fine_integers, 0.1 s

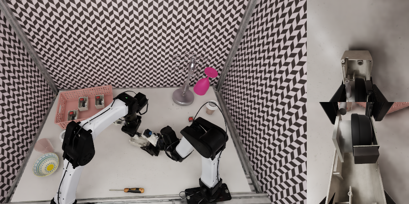R 286 -49 22, 43 77 -47, 87 -49 1, 56. L 317 5 101, 1 -1 -100, 89 -46 1, 31. Camera -147 -36 874, 64 -9 -76, -14 -99 0
28613,-4869,2234,-20077,-11804,-12043,5587,31693,478,10072,26716,16350,23,3095

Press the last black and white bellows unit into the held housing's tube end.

28623,-4893,2255,-20102,-11789,-12040,1534,31559,417,9757,26674,16438,289,0
